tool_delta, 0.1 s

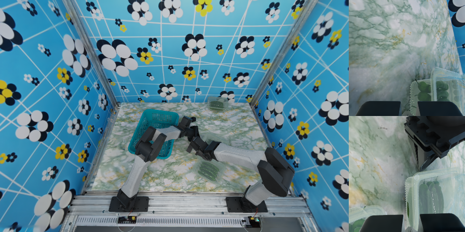R 219 817 383, 15 83 54, 46 -54 70, 0. L 174 860 485, 81 58 13, 58 -74 -33, 0. Camera 875, -1 77 64, 100 1 0

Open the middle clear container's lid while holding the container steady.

R499524487485500496500 L514515507498504503500
